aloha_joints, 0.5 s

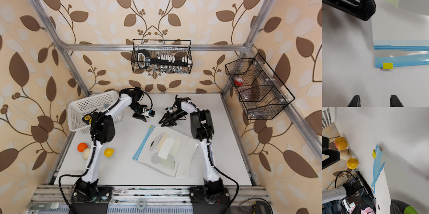R joints 14 146 116 -71 -62 8, 405 -56 59, -29 84 -46, -18 -52 -84, 30. L joints -22 143 132 -74 27 93, 438 48 74, -10 -44 -89, -90 43 -11, 30. Camera -114 -57 882, 63 1 -78, 0 -100 -1
[-0.384, 2.497, 2.303, -1.297, 0.464, 1.625, 0.33, 0.237, 2.541, 2.030, -1.235, -1.076, 0.143, 0.32]

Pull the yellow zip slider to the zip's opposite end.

[-0.384, 2.497, 2.303, -1.297, 0.464, 1.625, 0.32, 0.240, 2.582, 2.024, -1.249, -1.094, 0.144, 0.14]
